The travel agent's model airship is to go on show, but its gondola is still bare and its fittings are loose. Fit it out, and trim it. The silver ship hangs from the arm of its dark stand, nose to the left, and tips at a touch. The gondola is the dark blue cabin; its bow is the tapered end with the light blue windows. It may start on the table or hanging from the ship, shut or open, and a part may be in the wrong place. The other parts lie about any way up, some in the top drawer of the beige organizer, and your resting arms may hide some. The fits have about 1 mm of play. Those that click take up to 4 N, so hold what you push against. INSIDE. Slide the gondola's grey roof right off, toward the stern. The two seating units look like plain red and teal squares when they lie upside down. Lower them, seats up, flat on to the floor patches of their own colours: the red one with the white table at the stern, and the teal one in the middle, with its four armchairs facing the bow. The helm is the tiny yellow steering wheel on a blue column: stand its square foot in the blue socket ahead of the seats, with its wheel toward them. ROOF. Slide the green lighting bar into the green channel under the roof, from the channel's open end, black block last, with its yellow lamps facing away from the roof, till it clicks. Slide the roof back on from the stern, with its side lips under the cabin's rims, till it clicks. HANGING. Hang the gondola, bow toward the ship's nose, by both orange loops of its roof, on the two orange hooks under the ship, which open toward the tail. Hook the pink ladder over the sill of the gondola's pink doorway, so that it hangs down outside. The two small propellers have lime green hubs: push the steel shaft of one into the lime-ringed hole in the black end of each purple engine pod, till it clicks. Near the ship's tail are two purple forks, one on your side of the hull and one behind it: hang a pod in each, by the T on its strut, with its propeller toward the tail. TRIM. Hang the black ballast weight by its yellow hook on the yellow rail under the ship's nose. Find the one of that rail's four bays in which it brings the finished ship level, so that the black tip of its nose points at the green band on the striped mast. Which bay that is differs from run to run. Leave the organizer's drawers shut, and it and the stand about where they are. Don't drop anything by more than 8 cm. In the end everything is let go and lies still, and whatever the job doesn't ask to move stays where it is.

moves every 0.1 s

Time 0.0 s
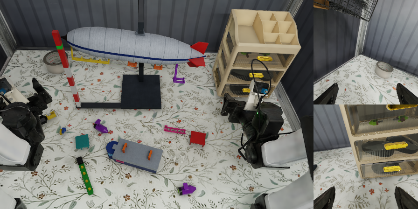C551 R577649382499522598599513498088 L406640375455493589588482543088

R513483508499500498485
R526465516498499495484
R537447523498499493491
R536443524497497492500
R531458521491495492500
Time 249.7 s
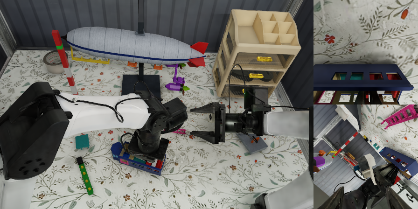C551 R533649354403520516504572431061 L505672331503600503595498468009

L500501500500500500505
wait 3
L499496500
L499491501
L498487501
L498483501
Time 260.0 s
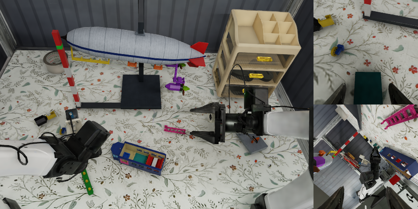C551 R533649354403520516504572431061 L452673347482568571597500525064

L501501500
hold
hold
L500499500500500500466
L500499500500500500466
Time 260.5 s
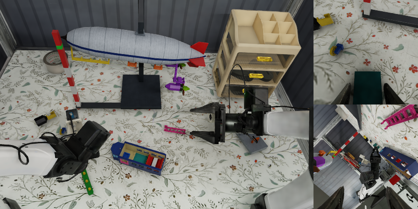C551 R533649354403520516504572431061 L452673347482569570597500525044

L500499500500500500482
L500499500500500500492
L500499500500500500492
L500499500500500500492
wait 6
R494500493508498498460 L500488500
R488499485516497497460 L500477500
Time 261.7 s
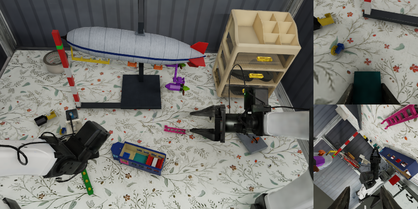C551 R532649353403520515505574433032 L452672346482569570597500524039

R483499479523495497478 L505468496496496495490
R481497480527495496500 L510465491491493491490
R480495486529496496500 L511472484485490487490
R480493489531497496500 L508482477481488486490
R479491491531497497500 L506490474478486486490
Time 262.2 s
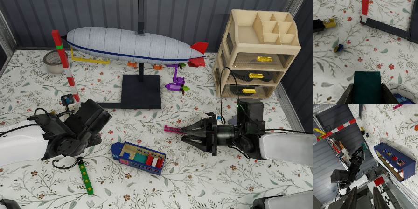C551 R524649342403520511513590457021 L457658346487578562594490533039

R479490493531498497500 L507492474477486485490
R479488495532498497500 L509494477477485484490
R478487497533499497500 L508497479476485485490
R479488499533499497500 L509500479475485485490
R479490500533499497500 L510499481476486484490
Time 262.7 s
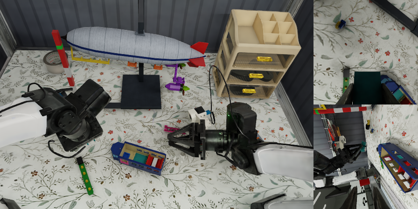C551 R514645336402519510518598491021 L460654341495592539584482551039

R481491501533499497500 L511499482477486484490
R482492502533499497500 L512499482477486483490
R483494503533499498500 L514499483477486483490
R484496503533499498500 L515499484477486483490
R485500503532499497500 L515499485477486483490
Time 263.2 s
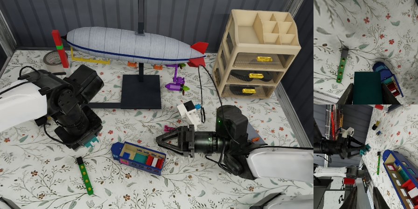C551 R507643333402519510521594526021 L463653337510598516570482569040

R485502502532498497500 L516499486476486483490
R485504502532498497500 L516499486476486483490
R485505502532498498500 L516498486477486483490
R485504500533498498500 L516498486477486483490
R484503499534497498500 L516497486477485482490
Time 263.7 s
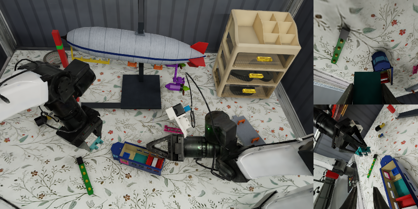C551 R500646330402520509521579557021 L466653335528596496554488584040

R482501498534497498500 L517497487477485482490
R481501498533498499500 L517496488476485482490
R479499497533498499500 L518497487476486482490
R477497498533498499500 L517498487475486482490
R483493502526500500500 L514498487480489487490
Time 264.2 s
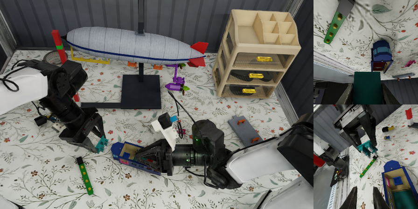C551 R493649324403522506518555582021 L470652334549585482538498593040

R484491504523501501500 L512499487481490488490
R485491505521501502500 L510500487483491489490
R484492502519500501500 L509501488483491490490
R485493503517500501500 L508501490484492491490
R489491505513502502500 L508500492487494493490
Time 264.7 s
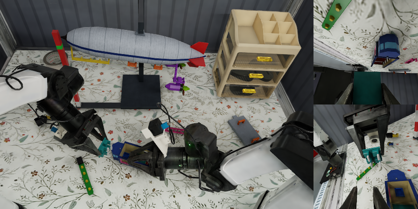C551 R488649322403522507515537592021 L473652331559577476530507595040

R493493506509502502500 L509500492485492491490
R495494507506503502500 L510501490481489488490
R496494506504503502500 L509502491482490489490
R496494506503502503500 L511501491480489487490
R496494505503502503500 L513498492480488485490
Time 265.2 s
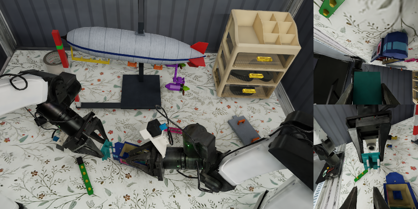C551 R487649323403521509516533593021 L475653330569567472522517596040

R496494505503501502500 L511498493482490487490
R497494503 L508497494486493491490
R499496502 L507496497490495494490
L505497496492496496490
L504498495492497497490
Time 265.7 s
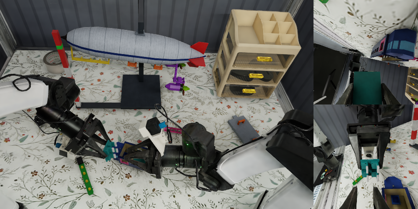C551 R486647324402519510516531594021 L476653329576559472518523596040

L503498494492498497490
L502498495493498497490
L501500496494499498490
L500500496496499500490
L500500498
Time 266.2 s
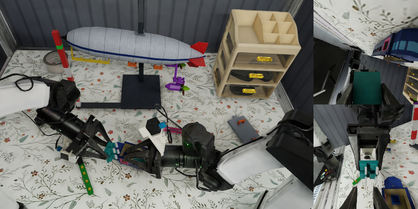C551 R486647324402519510516531594021 L477653328578555470517528595040

hold
hold
hold
R495502500499500501500
R491503500
R488504501
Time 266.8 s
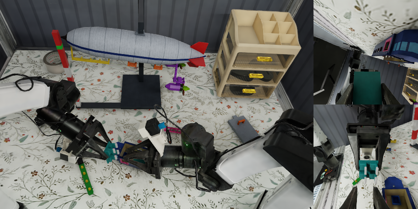C551 R486648324402519510516531594021 L477653328578555470516529594040

R489503501
R490500502
R490500503499501503500
R488501502498500503500
R488502502498500503500
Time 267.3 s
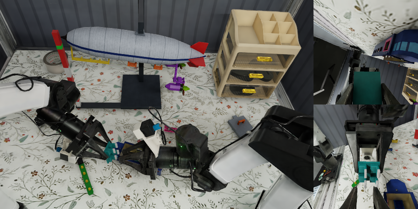C551 R482650324402519509515531594021 L477653328578555470516529594040

R489500502498500503500
R492498502
R494498501
R496499501
R496500501
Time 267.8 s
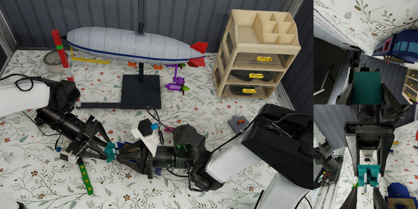C551 R481649324402517509514531594021 L477653328578555470516529594040

R496501500
R497501500
R497501500
hold
hold
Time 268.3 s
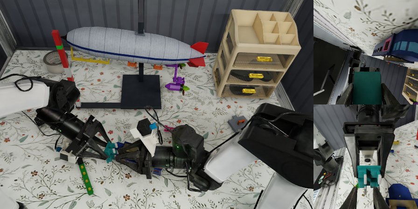C551 R480649324402517509514532594021 L477653328578555470516529594040

hold
hold
R497501500
R495501501
R494501501500501499500
R494501501
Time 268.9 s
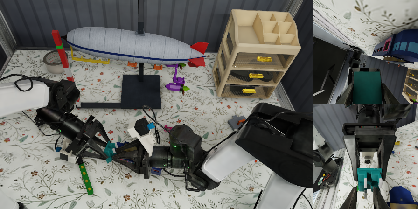C551 R478649324402516510514532594021 L477653328578556470516529594040

R493502501
R494504502
R497505502
R500505501
R501505500
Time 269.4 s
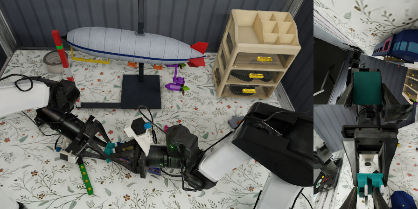C551 R476649325402516510515532594021 L477653328578556470516529594040

R501504500
R501504500
R501504500
R501504500
R501503500
R500502500
hold
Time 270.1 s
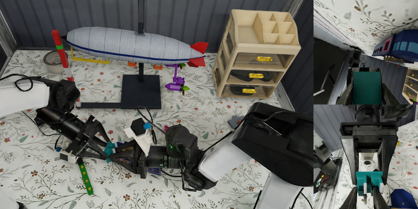C551 R476650325402517510515533593021 L477653328578556470516529594040

hold
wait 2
R500501500
R500502500
hold
hold
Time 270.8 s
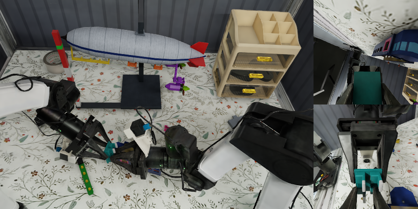C551 R476651325402519510516533593021 L477653328578556470516529594040

R500497500
R500496500
R500497500
R500497499
R500497500
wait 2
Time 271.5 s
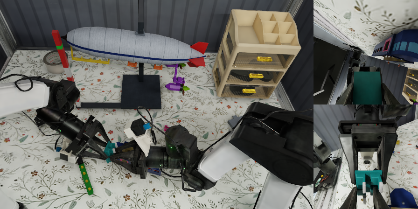C551 R476650325402517510516533593021 L477653328578556470516529594040

hold
hold
R501500499499500499479
R501500499499500499479
R501501499499500499494
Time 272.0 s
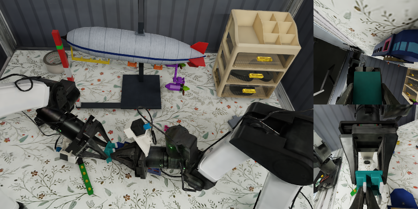C551 R476650325402517510516532593003 L477653328578556470516529594040

hold
hold
hold
hold
hold
hold
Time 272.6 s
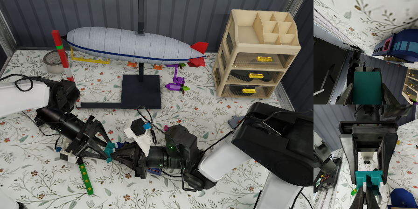C551 R476650325402518510516533593003 L477653328578555470516529594040

hold
hold
hold
L499500500500500500517
L499500500500500500517
L500500500500501500513
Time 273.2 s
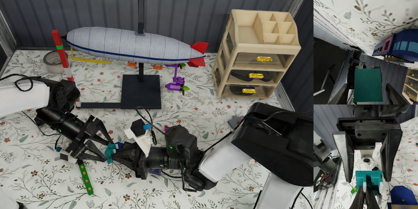C551 R477651325402519510516534593003 L477653328578555470516528594055

R499497500 L500500500
R499496501
R499496501 L499501498
R499496501 L495499499
R499496501 L491496501
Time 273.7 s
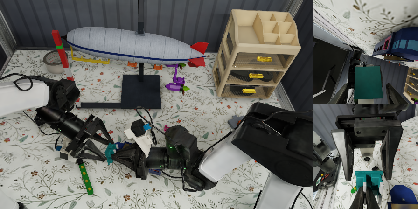C551 R477651324402520510517534593003 L477652329578555470517527595056

R499496501 L487493504
R499496501 L484492505
R501493503498506498498 L477489506
R503490505493512494498 L472486506496500501500
R505490506489517490498 L478490502496501501500
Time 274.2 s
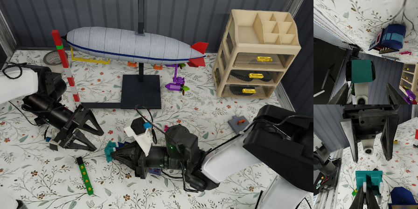C551 R477647324403520515521535591003 L469647334578556473515525596056

R506496508486519486498 L488496495496502501500
R508508511483521482498 L496501491495502501500
R510515512481523480498 L499503493495501500500
R513518511480523479498 L499503495496501500500
R514518511481524479498 L500503496496501500500
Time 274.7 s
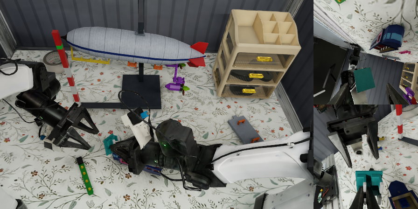C551 R477642327412535531545544578003 L467645333578556472516526595056

R516517511482524479498 L500503497496500500500
R517516510482524479498 L500502498
R518517509482524479498
R519516508483524480498
R520518506483523480498
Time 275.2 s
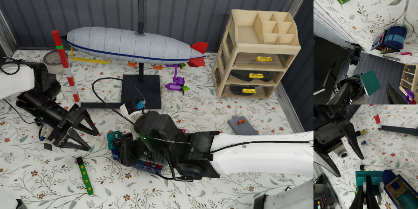C551 R479641331429556543570547554003 L467646333578555470516528595056

R521523506483523479498
R522527505483523478498
R523528504483523478498
R523526503483523479498
R524526503484523479498
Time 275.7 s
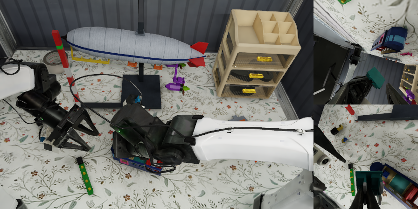C551 R482645334452575545588541526003 L467646332578555470516529594056

R525526503484523479498
R526526502484523478498
R526526502484523478498
R527526502485523478498
R529526501486522478498
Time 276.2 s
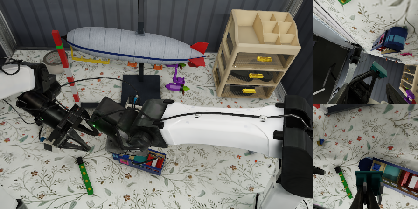C551 R484651335476589538596527498003 L467646332578555470516529594056

R530524501487520479498
R529521501488517481498
R527519500489515483498
R525517498489514484498
R523518497489513484498
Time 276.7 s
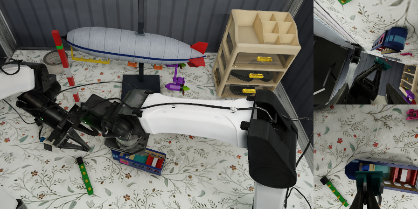C551 R487656337493595531596514478003 L467646332578555470516529594056

R522517497490512485498
R521514496492509487498
R521511496494506488498
R518508496495504490498
R516507497496503491498
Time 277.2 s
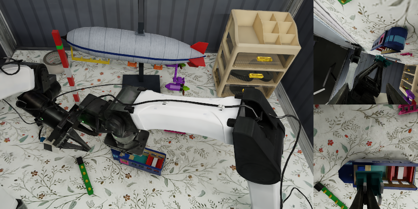C551 R489658337500596526595508470003 L467646332578555470516529594056

R516508497496502491498
R516508497496502491498
R514507498497501492498
R510504498497501494498
R506501498499500497498
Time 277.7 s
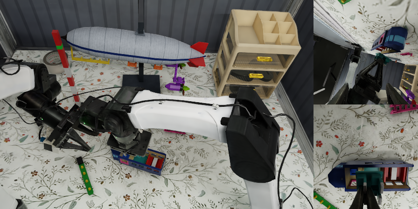C551 R492660337507597524595501468003 L467646332578555470516529594056

R503500499
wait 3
R501504499
R500508498
R500510498
R497510499
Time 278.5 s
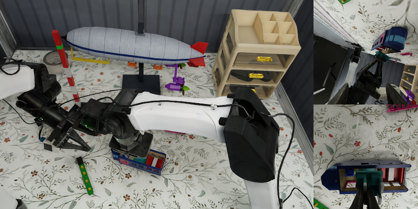C551 R494662336509597522595498468003 L467646332578555470516529594056

R496509500
R495508500
R496507499
R496506498
R496506497
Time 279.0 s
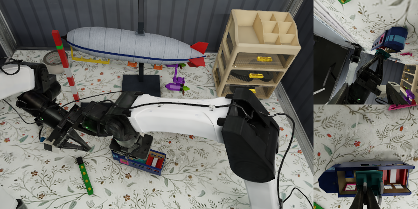C551 R494664336509597523595499468003 L467646332578555470516529594056

R495506496
R495507496
R496508496
R496509497
R496509497
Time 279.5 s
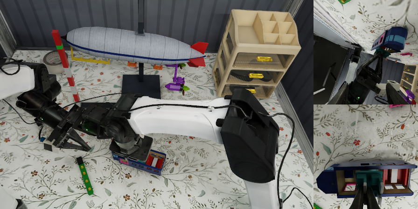C551 R494665335508597523595499467003 L467646332578555470516529594056

R495509497
R496509497
R496508497
R497508498
R496507498
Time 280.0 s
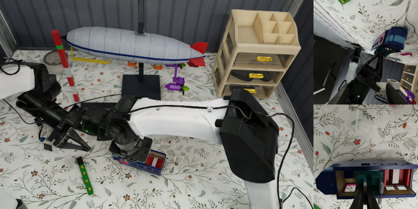C551 R493666335508597523594500467003 L467646332578555470516529594056

R497506498
R497506498
R497506498
R497505498
R498503499
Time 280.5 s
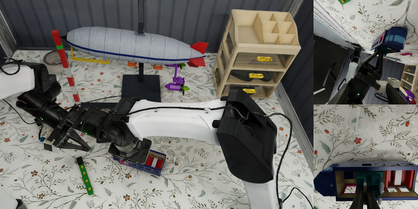C551 R493668335508597523595500468003 L467646332578555470516529594056

hold
hold
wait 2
R502500500493500502498
R503500501486500504498
R504500501480500507498
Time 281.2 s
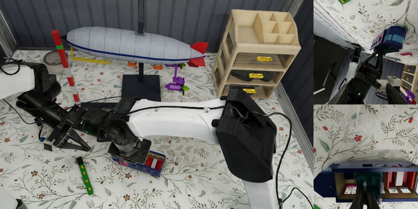C551 R493668334506598518594500467003 L467646332578555470516529594056

R505499501476499508498
R502497499482498506498
R498495496488497505498
R497495495493496503498
R497495496495497502498
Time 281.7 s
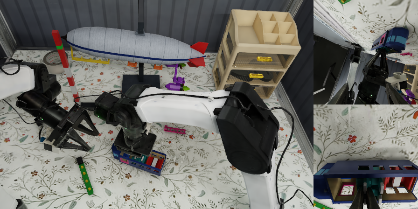C551 R494670335501600502594500466003 L467646332578555470516529594056

R498494498496497502498
R498494499497498502498
R499495499498499501498
R499497499
R500498500
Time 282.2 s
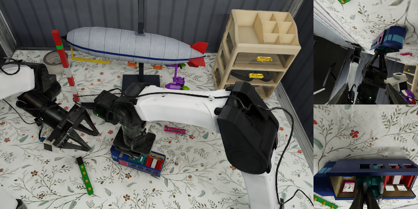C551 R493668334500600499595500468003 L467646332578555470516529594056

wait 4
R501503501
R501506501
R501507501
R501509500500500499498
R501512500
R502514499499500497498
R503515499499500496498
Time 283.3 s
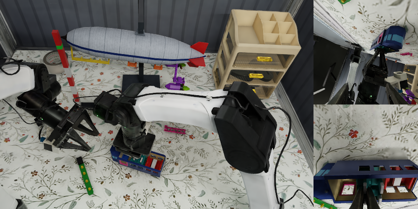C551 R493670334501600499595499468003 L467646332578555470516529594056

R503514499499500496498
R503512500499500496498
R502508500500500497498
R501505501
R500502501
